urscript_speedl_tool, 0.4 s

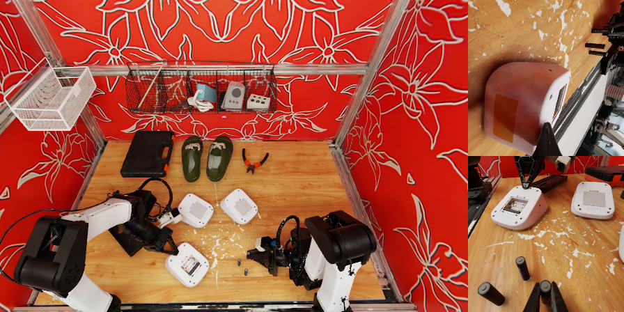R 59 838 302, -94 30 19, 20 1 98, 9. L -192 806 301, 66 70 -27, 66 -71 -25, 0. Camera 873, 0 75 67, 100 0 0

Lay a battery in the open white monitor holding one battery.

speedl(in_tool([0.062, 0.002, -0.019, -0.07, -0.06, 0.14]), a=5) # right
rq_move(255) # right
speedl(in_tool([0.000, 0.000, 0.000, 0.00, 0.00, 0.00]), a=5) # left
rq_move(255) # left
